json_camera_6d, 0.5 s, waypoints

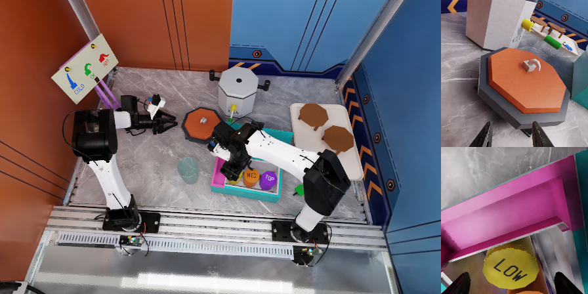R 54 81 884, -5 44 90, 53 -75 40, 77. L -197 -109 996, 93 -7 36, 32 62 -72, 39. Camera 913, 2 -46 -89
{"right": {"position": [0.054, 0.081, 0.884], "rotation": [-0.846, -0.496, 0.194, 0.530, -0.750, 0.395], "gripper": 0.077}, "left": {"position": [-0.197, -0.109, 0.996], "rotation": [0.176, -0.783, -0.596, 0.323, 0.618, -0.717], "gripper": 0.039}}

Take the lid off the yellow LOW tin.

{"right": {"position": [0.056, 0.091, 0.897], "rotation": [-0.847, -0.492, 0.202, 0.530, -0.748, 0.399], "gripper": 0.079}, "left": {"position": [-0.197, -0.109, 0.996], "rotation": [0.176, -0.783, -0.596, 0.322, 0.618, -0.717], "gripper": 0.040}}
